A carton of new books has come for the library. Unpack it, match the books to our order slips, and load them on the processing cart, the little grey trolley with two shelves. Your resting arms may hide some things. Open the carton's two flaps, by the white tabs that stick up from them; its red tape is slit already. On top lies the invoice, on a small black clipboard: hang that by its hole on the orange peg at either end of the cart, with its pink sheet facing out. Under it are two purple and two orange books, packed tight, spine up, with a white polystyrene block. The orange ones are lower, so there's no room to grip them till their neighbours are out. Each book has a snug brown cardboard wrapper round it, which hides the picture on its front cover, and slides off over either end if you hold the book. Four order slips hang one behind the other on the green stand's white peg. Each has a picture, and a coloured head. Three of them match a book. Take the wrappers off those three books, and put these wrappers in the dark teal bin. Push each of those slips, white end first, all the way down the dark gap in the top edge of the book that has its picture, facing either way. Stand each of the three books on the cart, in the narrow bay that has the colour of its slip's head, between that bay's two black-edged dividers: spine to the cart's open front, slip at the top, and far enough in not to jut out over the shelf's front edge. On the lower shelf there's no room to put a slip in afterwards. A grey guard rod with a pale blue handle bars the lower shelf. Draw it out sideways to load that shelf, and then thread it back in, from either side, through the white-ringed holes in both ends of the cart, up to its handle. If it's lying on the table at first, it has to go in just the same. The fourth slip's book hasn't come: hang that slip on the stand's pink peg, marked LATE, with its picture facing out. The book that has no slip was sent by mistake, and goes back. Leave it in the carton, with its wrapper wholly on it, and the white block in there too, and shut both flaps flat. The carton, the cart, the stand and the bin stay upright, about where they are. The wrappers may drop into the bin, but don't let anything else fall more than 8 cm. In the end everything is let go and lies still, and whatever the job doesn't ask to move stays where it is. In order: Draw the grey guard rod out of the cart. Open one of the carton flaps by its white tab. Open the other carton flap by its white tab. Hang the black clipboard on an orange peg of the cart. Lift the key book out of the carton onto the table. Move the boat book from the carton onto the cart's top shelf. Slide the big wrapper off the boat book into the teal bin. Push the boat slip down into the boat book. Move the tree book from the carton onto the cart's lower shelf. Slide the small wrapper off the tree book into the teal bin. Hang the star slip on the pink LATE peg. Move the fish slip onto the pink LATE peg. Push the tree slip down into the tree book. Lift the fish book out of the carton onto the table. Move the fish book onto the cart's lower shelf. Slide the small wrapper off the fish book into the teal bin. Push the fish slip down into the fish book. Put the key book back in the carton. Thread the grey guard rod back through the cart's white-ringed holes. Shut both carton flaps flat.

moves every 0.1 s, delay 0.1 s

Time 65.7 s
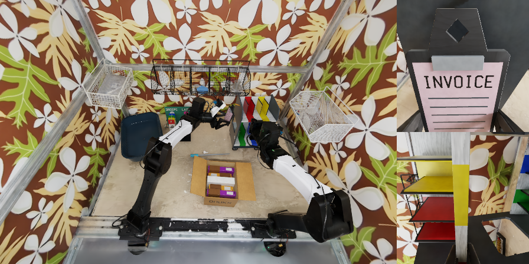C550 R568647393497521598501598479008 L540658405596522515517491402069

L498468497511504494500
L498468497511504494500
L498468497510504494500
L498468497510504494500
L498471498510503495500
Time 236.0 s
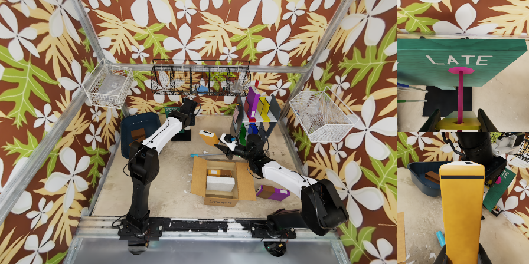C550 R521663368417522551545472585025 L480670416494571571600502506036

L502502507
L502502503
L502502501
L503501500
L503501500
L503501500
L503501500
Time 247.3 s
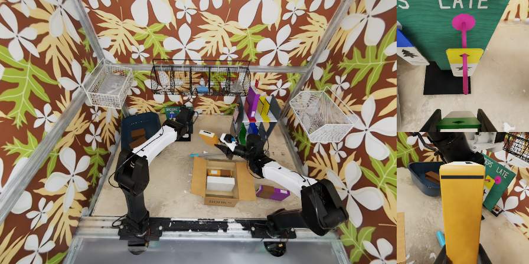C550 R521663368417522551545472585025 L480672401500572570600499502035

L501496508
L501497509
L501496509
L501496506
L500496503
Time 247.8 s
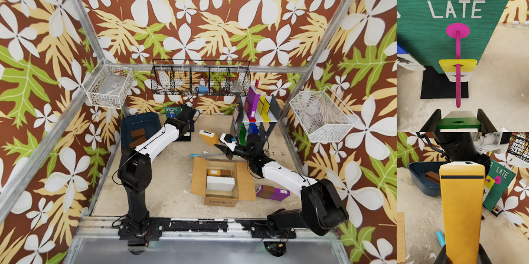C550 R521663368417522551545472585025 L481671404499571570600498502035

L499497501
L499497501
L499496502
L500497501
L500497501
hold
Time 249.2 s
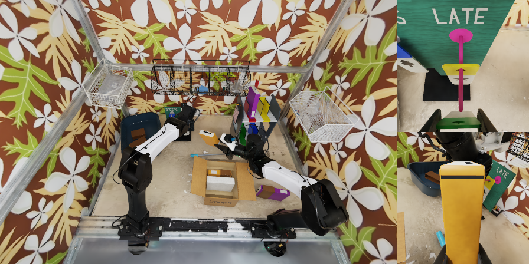C550 R521663368417522551545472585025 L481671405498570571600500504035

L502500503
L502500503
L501500503
L501500502
L501500502
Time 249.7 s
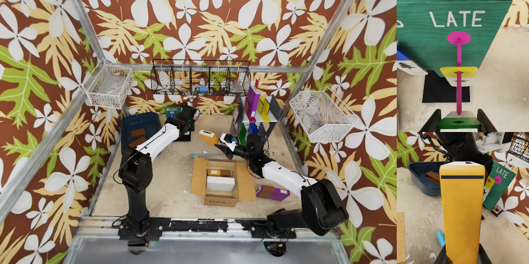C550 R521663368417522551545472585025 L481671406498570571600500503035

hold
hold
hold
hold
L500501502
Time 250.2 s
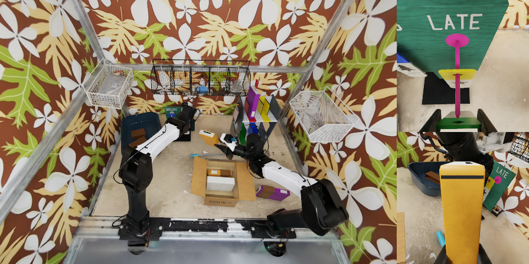C550 R521663368417522551545472585025 L481671406498569572600501502035

L500501505
L500500509
L500499511
L499499510
L498502509
L498502507
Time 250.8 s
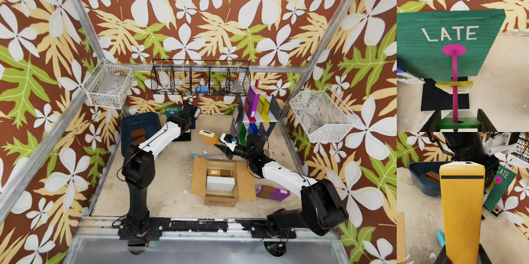C550 R521663368417522551545472585025 L482670410498569573600501502035

L498503507
L498503507
L498503505
L498504502
L498504499497501499500
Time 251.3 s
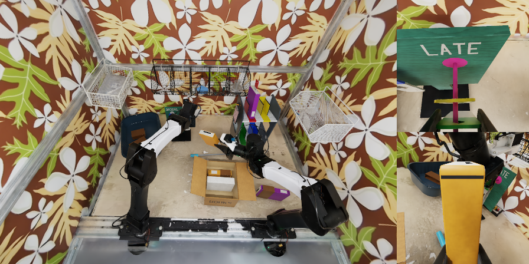C550 R521663368417522551545472585025 L482670413497568573600501503035

L498503498497501499500
L498504498497501499500
L498504498497501499500
L499503498
L499503498
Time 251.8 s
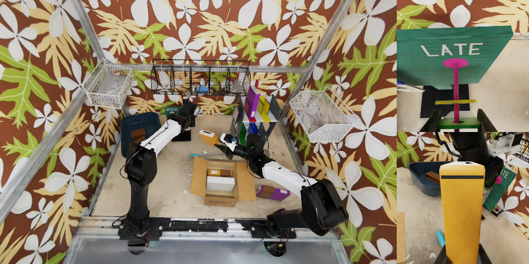C550 R521663368417522551545472585025 L481671414498569573600501502035

L500502498
hold
hold
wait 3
L500501499499500500521
L500501499499500500521
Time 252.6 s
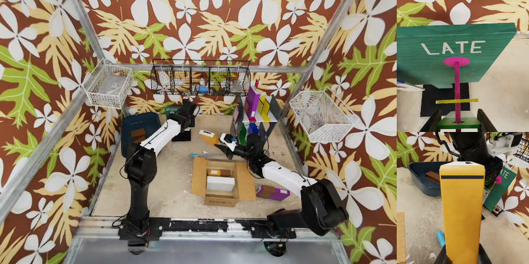C550 R521663368417522551545472585025 L481671413498569572600500502038

L500500499500500500514
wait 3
L500492492500499500500
L499485482
L500471469
L499457459
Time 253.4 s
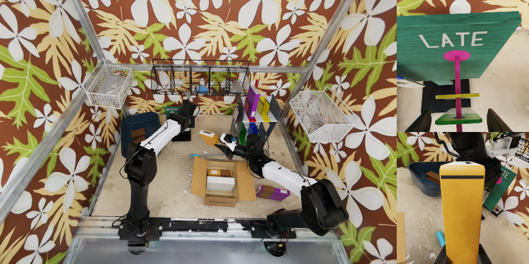C550 R521663368417522551545472585025 L481672412498571570600501502055

L486459469
L470472484503499499500
L459491497
L466503501
L476501502
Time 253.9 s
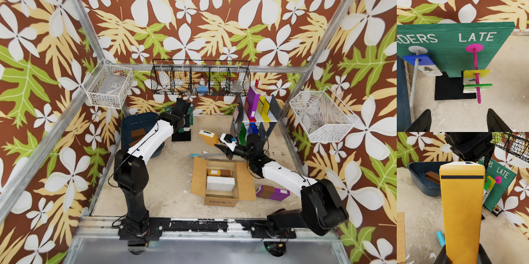C550 R521663368417522551545472585025 L473663404497571570600500503055

L484494501502502499500
L485490501503502498500
L483487502504501498500
L485486501505500498500
L489487500504501498500
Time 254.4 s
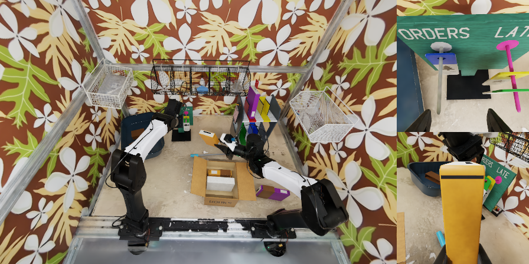C550 R521663368417522551545472585025 L466666406497573568600501504055

L492487500504501499500
L492487500504501499500
L491488500504501499500
L490488499504501499500
L493488499504501499500
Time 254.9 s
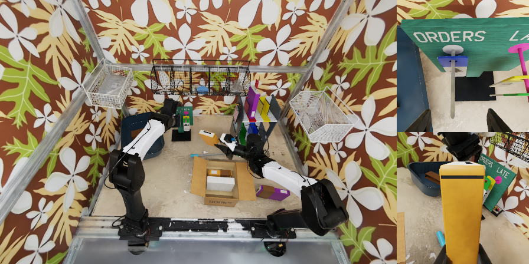C550 R521663368417522551545472585025 L462666407497573568600501504055

L496486498504501499500
L499485498505501499500
L500486498504501499500
L499486498504501499500
L500486498504501499500
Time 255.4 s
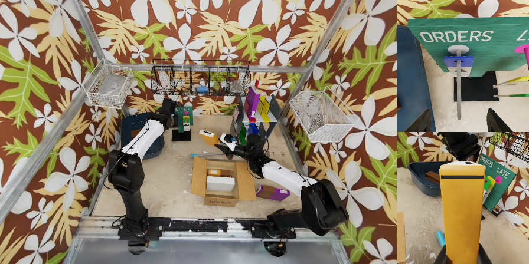C550 R521663368417522551545472585025 L460667407497573568600501504055

L499487498504500499500
L499491499503500499500
L499498500
L500503501
L500504500
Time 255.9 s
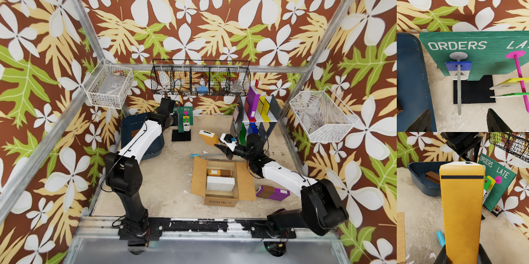C550 R521663368417522551545472585025 L460662406498570571600499503055

L500503501
L500503501
L500503501
L500503501
L500503500
L500503500
L500503500
L500505509
L499508518
L499509527499499500500
L500507532
L502504530501499500500
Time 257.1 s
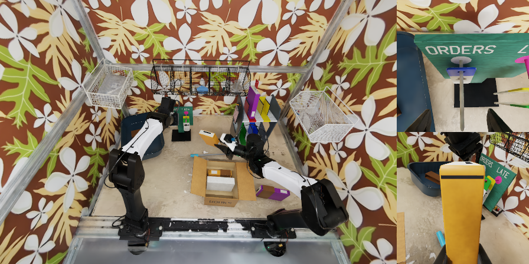C550 R521663368417522551545472585025 L460666411497571570600499505055

L502503524
L501502516
L501503513
L500504512
L501504513
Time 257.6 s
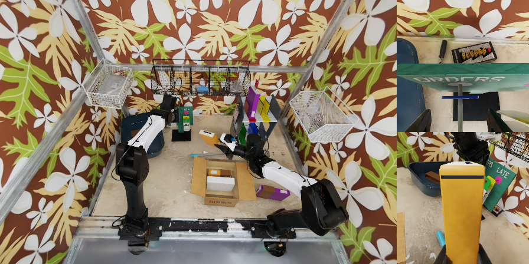C550 R521663368417522551545472585025 L460668418497571570600499505055

L501503511
L501502510
L502501511
L502502512
L501503513
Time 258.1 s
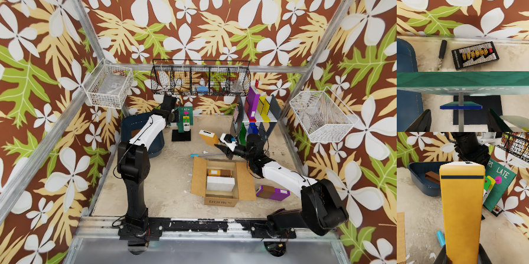C550 R521663368417522551545472585025 L459671420496572570600500505055

L501502510
L501499508
L502496507
L502496506
L502496506
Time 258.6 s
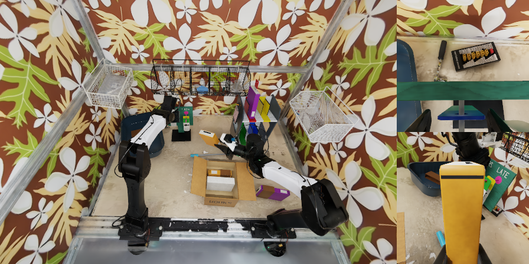C550 R521663368417522551545472585025 L459672421496572570600500506055

L502497505
L502500503
hold
hold
hold
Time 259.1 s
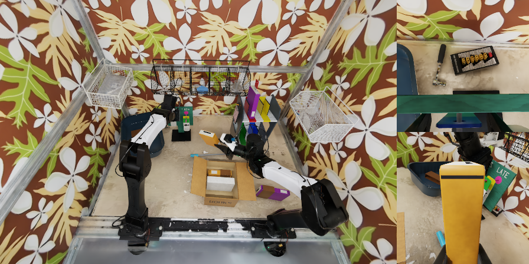C550 R521663368417522551545472585025 L460671423497571571600499505055

hold
R487502508 L501500500500500500495
R475505517500501500490 L500500500500500500495
R473505520 L500500500500500500492
R468505522 L500500500500500500492
R468503523 L500500500500500500492
R471499522502502502490 L500500500500500500492
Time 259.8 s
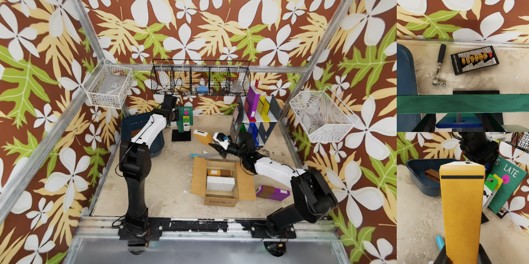C550 R514667372417524550543472586025 L460671423497571571600499505046

R481498515501502502490 L500500500500500500492
R493496509501502502490 L500500500500500500492
R497494506501502503490 L500500500500500500492
R496494505501502503490 L500500500500500500492
R496495505 L501499495500500500495
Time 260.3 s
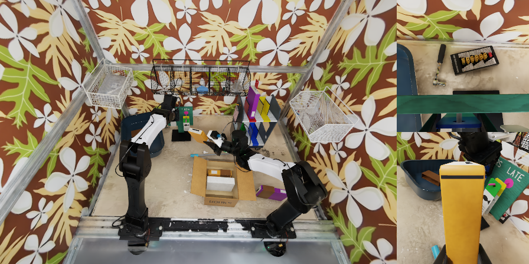C550 R508668376417524550543471585025 L460671423497571571600499505035

R497496505 L501497490501500500495
R497498504 L501497481500500500506
R497499502 L500498472
R498499500 L499498464
L499498461
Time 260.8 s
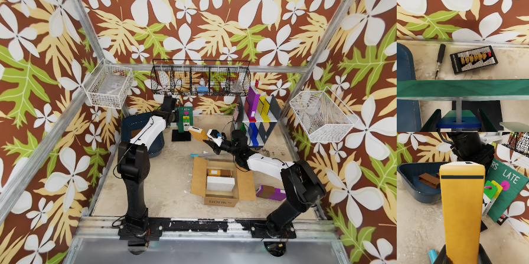C550 R507667377417522552545472585025 L460671420498569572600499505035

L499498462
L498498463
L499500457
L499501451498498500500
L504488455497501499500
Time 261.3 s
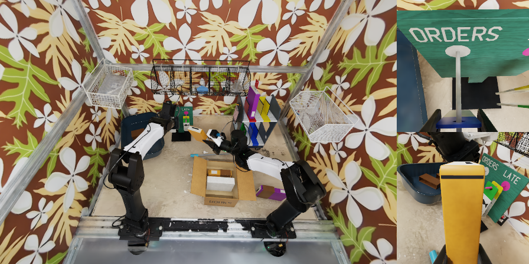C550 R507667377417522552546472585025 L460671408498570572600499504035

L508475463498503497500
L510460471500504496500
L508464477500504496500
L509457479502505494500
L509456477501507493500
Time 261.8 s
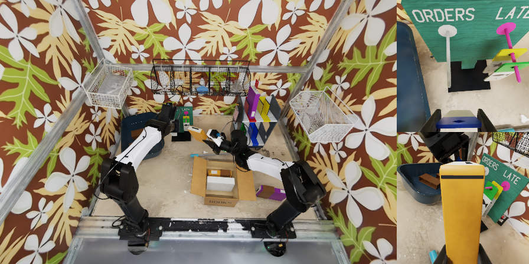C550 R507667377417522552546472585025 L464664398503571570600497499035

L510452475501508493500
L509458477502507494500
L507457477503509494500
L507458475502511493500
L508452475503513493500
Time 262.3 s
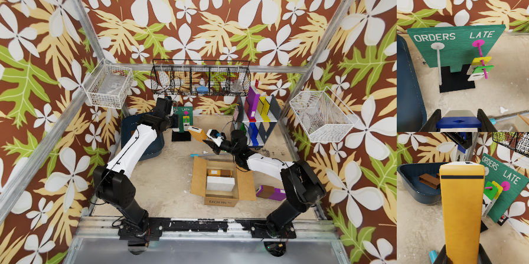C550 R507667377417522552546472585025 L467650394514568572599489490035

L507457477503511493500
L505455476505511493500
L505456475506513492500
L506455475506514491500
L512453472509517490500
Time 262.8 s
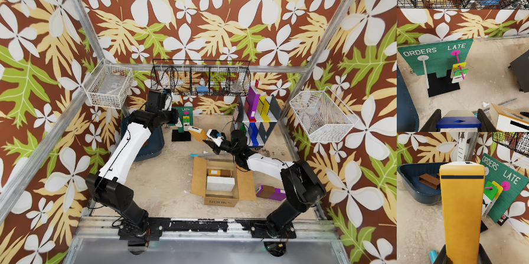C550 R507667377417522552546472585025 L471636390530562572595482476035

L520453469510518489500
L519464471509516491500
L523472473509514493500
L526479476508512494500
L527486477507510494500
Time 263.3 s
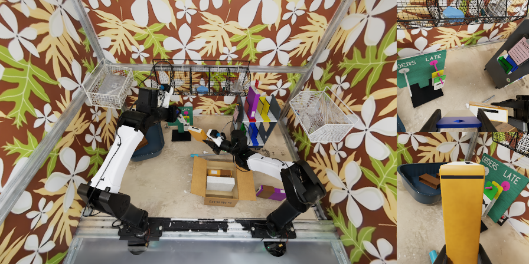C550 R507667377417522552546472585025 L475625384546553571589476461035

L525489479506509495500
L518489483506507495500
L511492488505504496500
L508495490504503496500
L506498490503502497500
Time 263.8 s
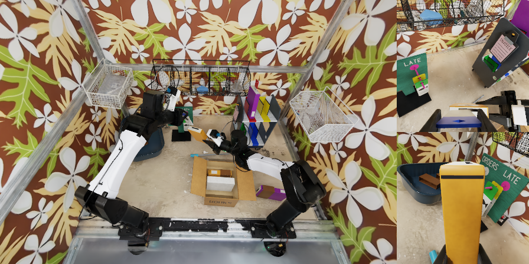C550 R507667377417522552546472585025 L483624379555548569584475451035

L505499491502501497500
L505498491502501497500
L504498491502501497500
L502496491502500497500
L501494491503500497500
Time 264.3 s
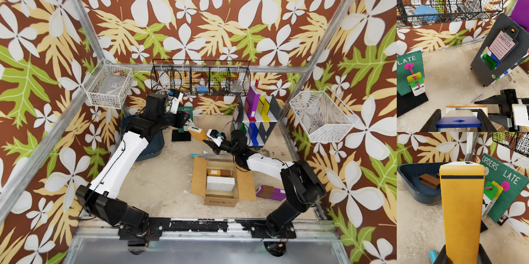C550 R507667377417522552546472585025 L485628379556548567583474450035

L500491491503500497500
L499491491503500498500
L499491491502500498500
L499491491502500498500
L500492493
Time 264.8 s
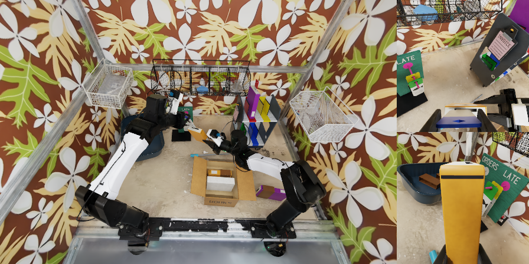C550 R507667377417522552546472585025 L486628379556548568582474450035

L500495496
hold
L500504501
L500504501
L500503501
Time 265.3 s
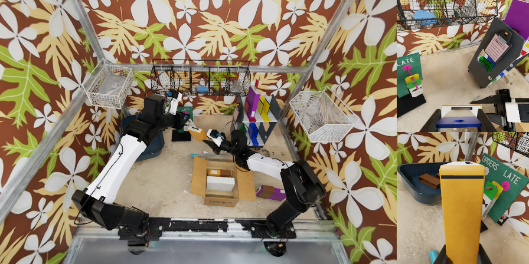C550 R507667377417522552546472585025 L486625377557545569582474449035

hold
hold
L502502501500500500490
L503504502
L505506502
L505506502
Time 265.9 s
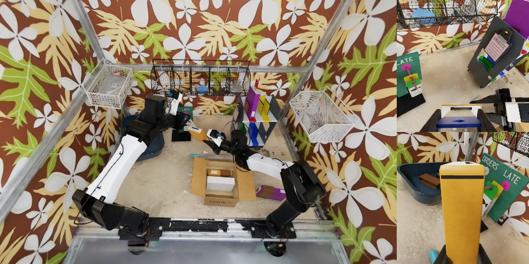C550 R507667377417522552546472585025 L486626377557545568582473449035

L504504502
L502501502
L500500502
hold
hold
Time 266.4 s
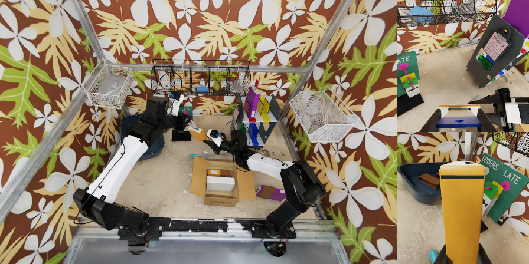C550 R507667377417522552546472585025 L487627377558545568581473448035

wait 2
L502504502
L503506503498500501490
L504508503
L504509504497501501490
L503508504
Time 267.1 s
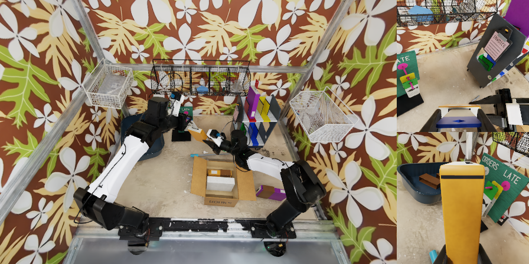C550 R507667377417522552546472585025 L488628377558545568582473449035

L504509504
L504509504497501501490
L504508503
L503507503
L502504502
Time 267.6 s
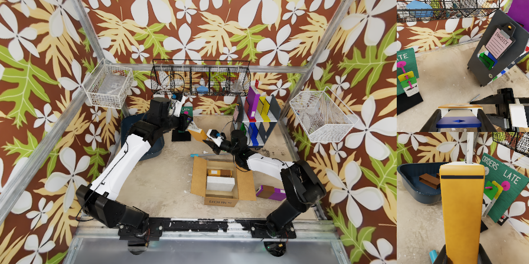C550 R507667377417522552546472585025 L489630378557547567582473449035

L502503501
L502503501
L502503501
L502502501
hold
hold
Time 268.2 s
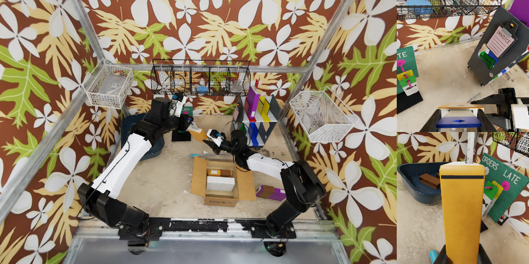C550 R507667377417522552546472585025 L489631379557548566582473449035

L500498499
L499497499
L499497499
L499498499
hold
hold
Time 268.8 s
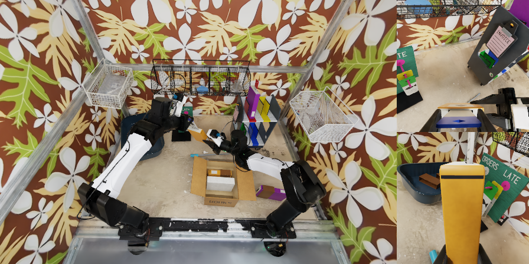C550 R507667377417522552546472585025 L489631379557549566582473449035

hold
L502504501502500499490
L505508502503500499490
L507514503503500499490
L508516502504500498490
L507515502504500498490
L506513502505500498490
L504507501504500498490
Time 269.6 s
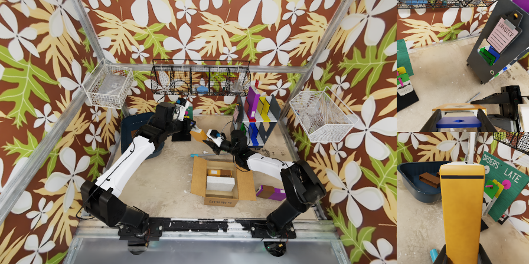C550 R507668377417523552545472585025 L492639379558548565581473448035

R499498500 L504506501504500498490
R499498500 L503505500504500498490
R499498500 L503505500504500499490
R499498500 L502503499503500499490
R499498500 L502503499
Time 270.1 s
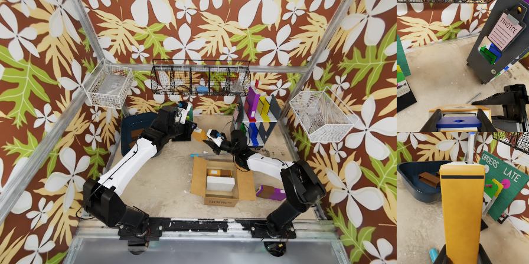C550 R507668377418523552546472585025 L493643380559547565580473447035

R499498500 L502505499
L503507499
L502505499
L501503498
L500502498
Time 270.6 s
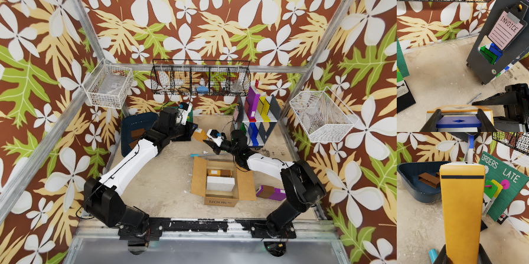C550 R507668378418522552546472584025 L494644380559547566580473447035

L500502498
L500502498
L500502498
L500502498
L500502499
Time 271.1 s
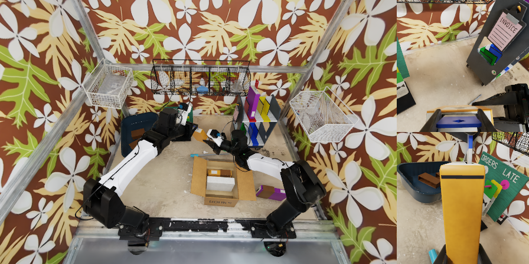C550 R507667378418522552546472584025 L494644380559545567580473447035

L501502499
L501503499
L500503499
L500503499
L500503500
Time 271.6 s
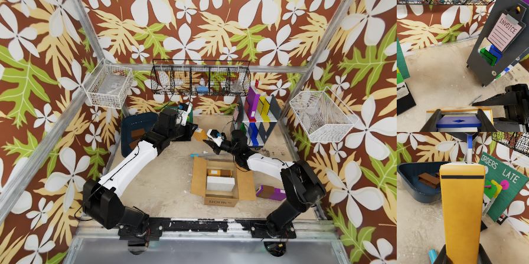C550 R507667378418522552546472584025 L494644380559544567580474447035

L500503500
L500502500499500500524
L500503500499500500524
L500502500499500501517
R503505502
